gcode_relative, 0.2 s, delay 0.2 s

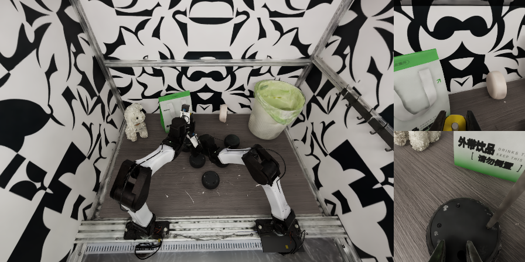R 439 113 57, 59 64 -50, 74 -68 0, 22. L 486 109 270, 95 -28 -11, -28 -96 -1, 22. Camera -129 98 898, 63 -3 -78, -2 -100 2

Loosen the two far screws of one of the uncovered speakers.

T1 G91 G1 X0.0 Y0.0 Z0.0 A0.1 B0.0 C-0.1 S21.6
T2 G91 G1 X-1.1 Y-3.6 Z2.3 A0.3 B-0.6 C6.7 S0.0
